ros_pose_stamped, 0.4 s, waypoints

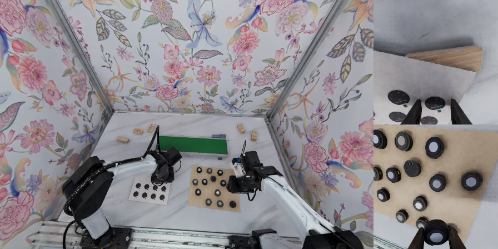R 212 -222 77, 12 30 -94, 11 -95 -29, 30. L 251 97 26, 9 0 -100, 18 -98 2, 37. Camera -44 -36 809, 65 4 -76, 6 -100 -1
right_pose: {position: {x: 0.2124, y: -0.2217, z: 0.0766}, orientation: {x: -0.985, y: -0.046, z: -0.069, w: 0.151}}
right_gripper: {position: 0.0296}
left_pose: {position: {x: 0.2512, y: 0.0973, z: 0.0259}, orientation: {x: 0.995, y: 0.090, z: 0.047, w: 0.004}}
left_gripper: {position: 0.0368}

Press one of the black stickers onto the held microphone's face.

right_pose: {position: {x: 0.2154, y: -0.1764, z: 0.1259}, orientation: {x: -0.953, y: -0.047, z: -0.077, w: 0.291}}
right_gripper: {position: 0.0189}
left_pose: {position: {x: 0.2515, y: 0.0983, z: 0.0244}, orientation: {x: 0.995, y: 0.091, z: 0.050, w: 0.003}}
left_gripper: {position: 0.0201}
